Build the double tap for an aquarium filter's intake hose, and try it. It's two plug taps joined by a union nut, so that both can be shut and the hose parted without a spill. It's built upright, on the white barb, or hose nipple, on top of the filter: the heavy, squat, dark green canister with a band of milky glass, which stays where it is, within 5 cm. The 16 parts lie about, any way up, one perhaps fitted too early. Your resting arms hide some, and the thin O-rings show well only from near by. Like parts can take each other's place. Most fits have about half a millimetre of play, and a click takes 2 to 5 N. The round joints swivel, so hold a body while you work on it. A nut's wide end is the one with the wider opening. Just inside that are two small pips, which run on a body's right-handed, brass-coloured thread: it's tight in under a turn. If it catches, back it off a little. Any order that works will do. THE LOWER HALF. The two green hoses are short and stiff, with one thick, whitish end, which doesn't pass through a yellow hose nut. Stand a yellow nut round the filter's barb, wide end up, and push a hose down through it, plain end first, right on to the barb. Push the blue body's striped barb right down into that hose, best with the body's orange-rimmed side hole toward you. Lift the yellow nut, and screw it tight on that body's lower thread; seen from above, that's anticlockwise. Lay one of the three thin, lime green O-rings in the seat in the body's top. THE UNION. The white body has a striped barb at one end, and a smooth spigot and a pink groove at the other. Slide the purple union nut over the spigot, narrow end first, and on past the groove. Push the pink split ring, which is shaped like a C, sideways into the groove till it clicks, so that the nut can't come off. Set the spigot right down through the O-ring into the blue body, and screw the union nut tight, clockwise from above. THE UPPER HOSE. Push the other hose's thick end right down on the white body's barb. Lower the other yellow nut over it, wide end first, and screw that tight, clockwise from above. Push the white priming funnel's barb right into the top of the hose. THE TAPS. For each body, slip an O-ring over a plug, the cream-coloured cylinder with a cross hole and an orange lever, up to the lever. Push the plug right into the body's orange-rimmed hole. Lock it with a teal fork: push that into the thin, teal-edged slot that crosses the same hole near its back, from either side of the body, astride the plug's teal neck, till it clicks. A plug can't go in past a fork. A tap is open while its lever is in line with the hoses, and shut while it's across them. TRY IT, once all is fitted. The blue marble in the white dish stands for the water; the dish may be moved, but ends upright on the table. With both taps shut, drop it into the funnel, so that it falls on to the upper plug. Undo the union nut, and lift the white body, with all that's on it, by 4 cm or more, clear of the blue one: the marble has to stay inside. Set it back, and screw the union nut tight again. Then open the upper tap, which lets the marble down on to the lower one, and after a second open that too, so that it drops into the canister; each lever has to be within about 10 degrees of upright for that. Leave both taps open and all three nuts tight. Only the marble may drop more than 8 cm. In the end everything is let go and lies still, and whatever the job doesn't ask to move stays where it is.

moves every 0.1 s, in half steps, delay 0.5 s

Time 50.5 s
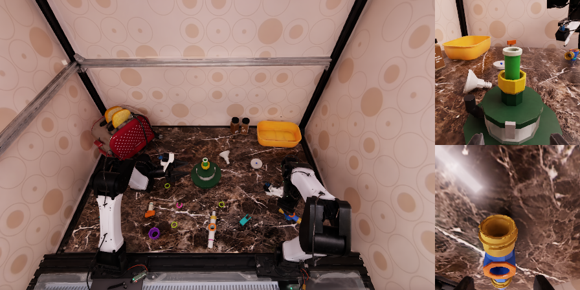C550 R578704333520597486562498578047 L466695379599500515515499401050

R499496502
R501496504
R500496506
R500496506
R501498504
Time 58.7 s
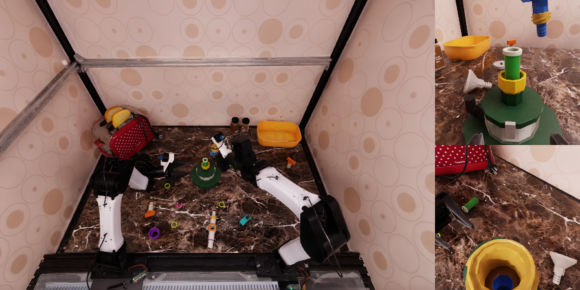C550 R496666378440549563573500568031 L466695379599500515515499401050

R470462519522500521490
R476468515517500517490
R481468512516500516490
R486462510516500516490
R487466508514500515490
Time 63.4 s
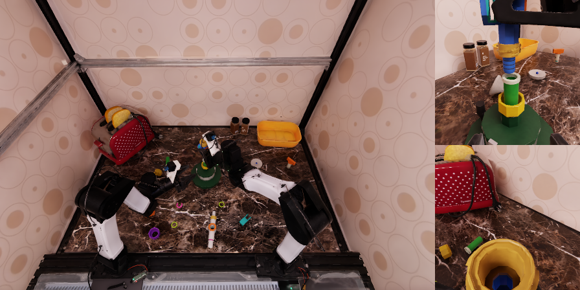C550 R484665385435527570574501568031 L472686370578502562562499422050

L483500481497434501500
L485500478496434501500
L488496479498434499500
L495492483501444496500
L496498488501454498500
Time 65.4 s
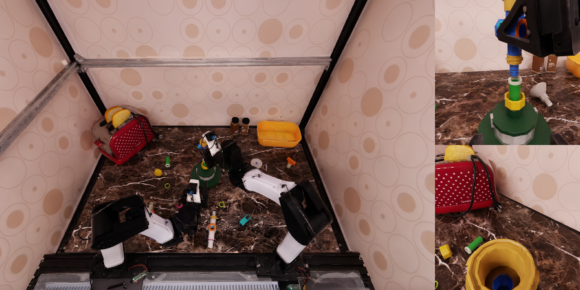C550 R484665385435528570574501568031 L482680353512499599599499488050

hold
hold
hold
hold
hold
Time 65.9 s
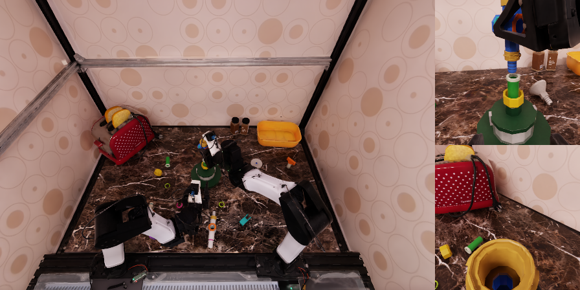C550 R484665385435528570574501568031 L483682353512500599599500488050

R502500501502500501490
R502502501504500499490
R503504499
R501508496
R501514496
R504522495
R504528495497500497490
R504532495495500496490
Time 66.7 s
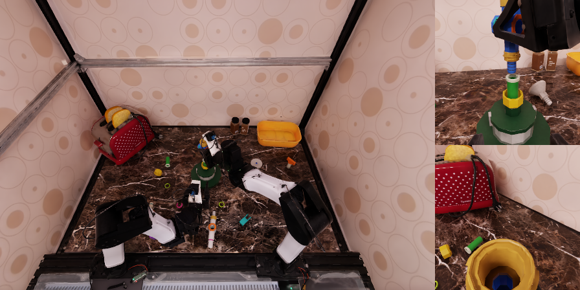C550 R484665385434527570573501568031 L483681353512499599599500488050

R504530495495500496490
R504532495495500496490
R504532495495500496490
R504532495495500496490
R503530497495500496490
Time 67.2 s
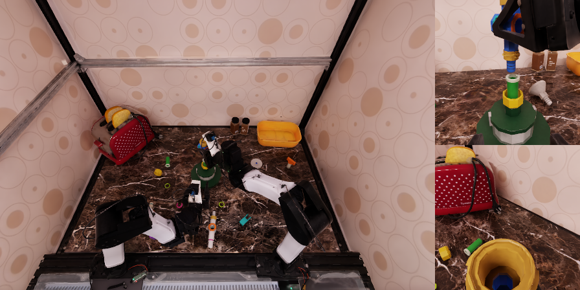C550 R484664385434526571573500568031 L483681353512499599599500488050

R503528497495500496490
R503524499
R503518499
R500514500
R499510502
R499508502
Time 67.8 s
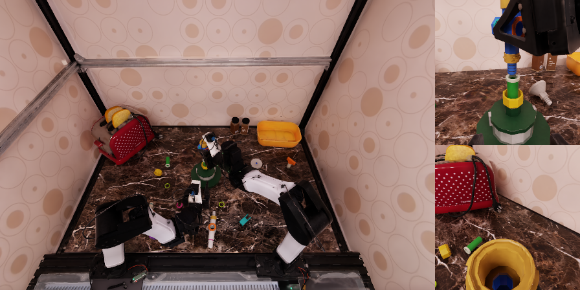C550 R484666385434527571573500568031 L483681353512499599599500488050

R499508502
R499508502
R499506502
R500504500
R502504501
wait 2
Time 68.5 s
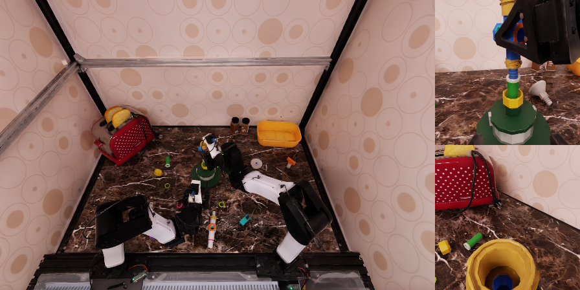C550 R484667384435528570573500568031 L483681353512499599599500488050

hold
R502504501
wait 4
R500504500502500501490
R499506502503500503490
R502514501
R503522499500500500490
R501522498
R501528498495500496490
R501534498493500495490
R503534499493500495490
R503540499491500495490
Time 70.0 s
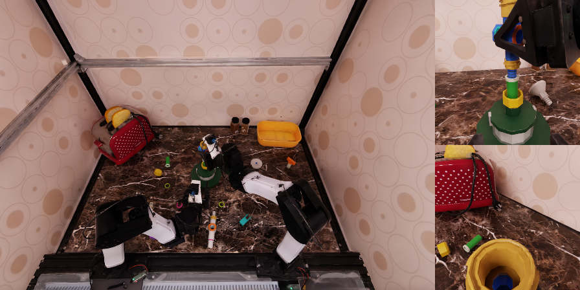C550 R484668385434525571573500568031 L483681353512499599599500488050

R501540496491500495490
R502528494493500495490
R502518494
R503518497
R503518497
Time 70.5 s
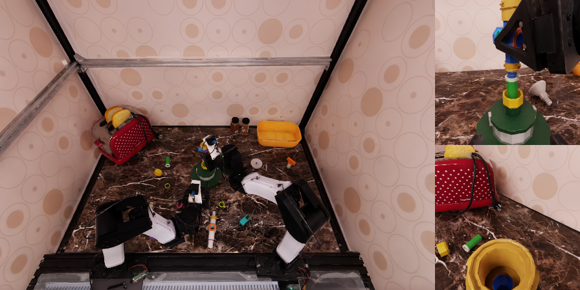C550 R484670384434526571573500568031 L483681353512499599599500488050

R503518497
R504518495
R502518494
R502518494
R503518497
R503518497
R503518497
R501518496
R503518497
R501516496
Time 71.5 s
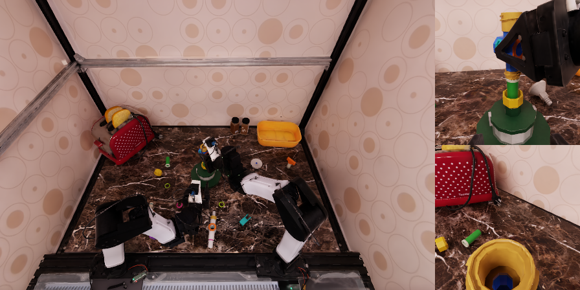C550 R484672384435527571573500568031 L483681353512499599599500488050

R501516496
R501516496
R503516497
R503516497
R503516497
R501514496
R501512496
R501512498
R503512499
R501512498
R501512498
R501512498
R503512499
R501510498
R501512498
R501510498
R501504498501500498490 L496498505501510498500
R498498499 L490494509501520498500
R494498494500490500490 L478492514501528498500
R491500488500480500490 L468482519501532496500
R490502486500470500490 L469472521503536492500
R487502483497462501490 L474472519503542492500
R488502485498460499490 L480480521503548492500
R490504486498460499490 L485484518504552495500
R494502494499470497490 L497490522504554495500
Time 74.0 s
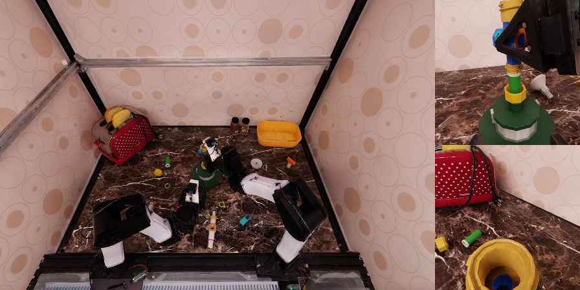C550 R484672384433527570572500569031 L479684356519502598598504481050

R498500499501478498490 L505490521506556494500
R497500501501486498490 L521494524506556494500
R497500501500492500490 L533506526506556496500
L553514529505552498500
L561510532506548496500
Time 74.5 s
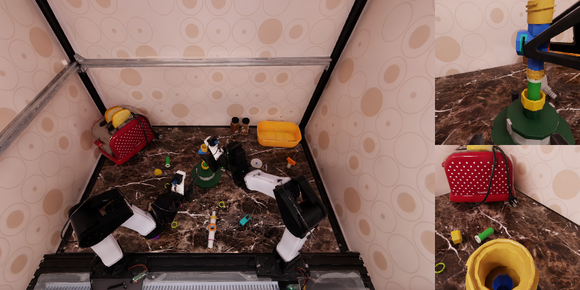C550 R484672384421526556558500581031 L469684364538504592592502462050

L564508529508540494500
L560508529508534494500
L543496517508522494500
L536492517508516496500
L532490518508510496500
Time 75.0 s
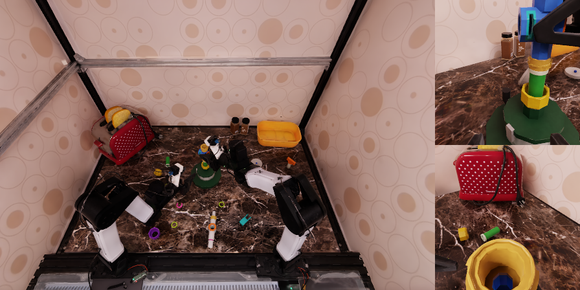C550 R484672384419526552554500584031 L471690372558507581581500441050

L533496520505508498500
L529500519503506499500
L524496515
L525492513504504499500
L522494510
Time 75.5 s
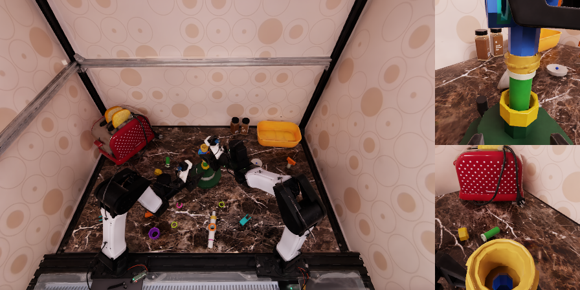C550 R484672384419526552554500584031 L480694378570507571571499430050

L520496509
L518494508
L518492510504502499500
L516492508
L511496504
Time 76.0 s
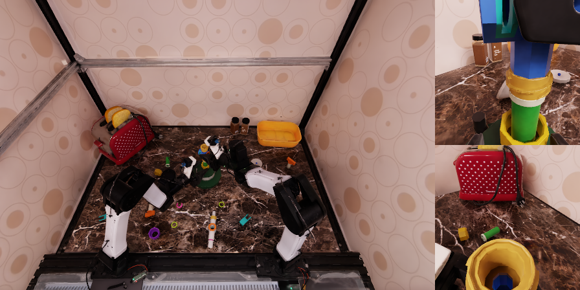C550 R484672384419526552554500584031 L484694382571505570570499429050

L508496503
L506494500
L506494502
L506494502
L506494500
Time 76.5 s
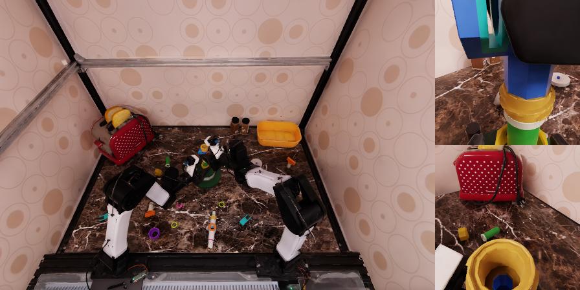C550 R484672384419526552554500584031 L487694384572505569569499428050

L504494499
L503496499
L500496500
L499496502
L499496502
L499494502
L500494500
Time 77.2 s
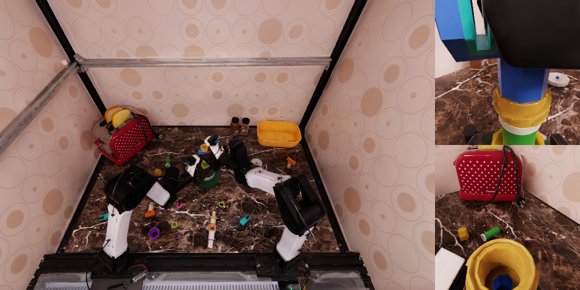C550 R484672384419526552554500584031 L488694384572505569569500428050

L500496500
L498496499
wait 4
L500500500500500500476
L500502500500500500476
L500502500500500500487
L500502500500500500492
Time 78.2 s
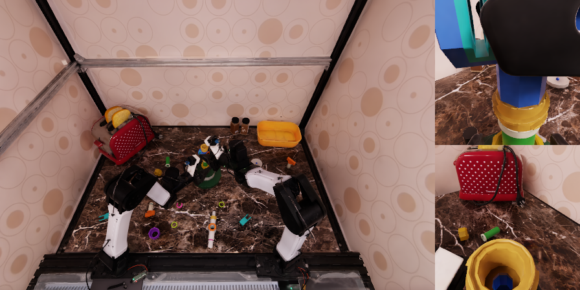C550 R484672384419526552554500584031 L488693384572503569569500427050

L500502500500500500492
L500502500500500500492
hold
hold
R494502492496484499490 L505502491495514502490
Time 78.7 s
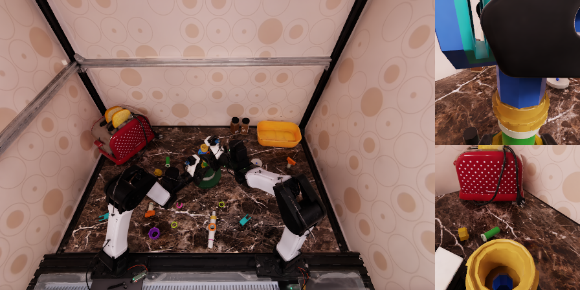C550 R484672384419526552554500584031 L488693384572503569569500427036

R490506482495472496490 L510504482491530507490
R489506477495458496490 L514494479491544507490
R490508473496450499490 L515484476492554506490
R493508472494446500490 L512476472492558506490
R495510471494444500490 L509468474495558502490
R497508473494446500490 L509458475497556501490
R500508477494448500490 L506450477500556500490
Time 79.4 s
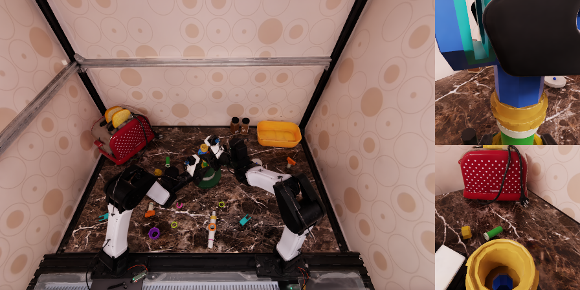C550 R484672384416527547549500587031 L488693384576504565565500424036

R500504487496460499490 L503450484503542499490
R501502496498474499490 L501450492503530499490
R501502503500484500490 L499456497504518499490
R501502504500492500490 L499460497504512499490
R501502504 L499456497507508498490
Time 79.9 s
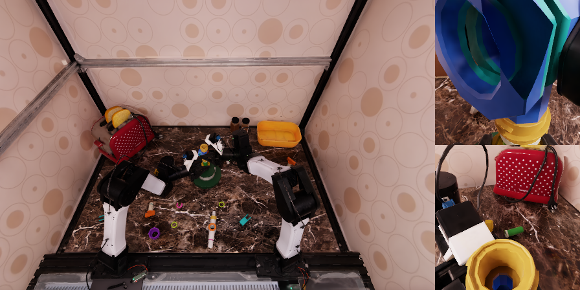C550 R483672383406528521522499598031 L489691384591507541541498409036

R501502504 L498452499508506496490
R500502506 L498448499510504495490
R500502506 L500444500510504495490
R500502506 L500440500512502496490
R500502506 L500440500512502496490
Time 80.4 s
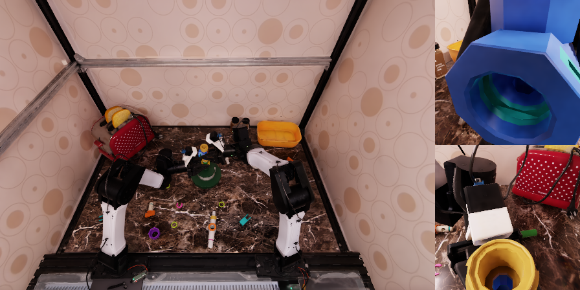C550 R483672382404528507507500600031 L489689383596507527527497404036

R500502506 L499442502510502495490
R500502506 L499448502510502495490
R500502506 L499452502510502497490
R500502506 L499452502510502497490
R500502506 L499452502510502497490
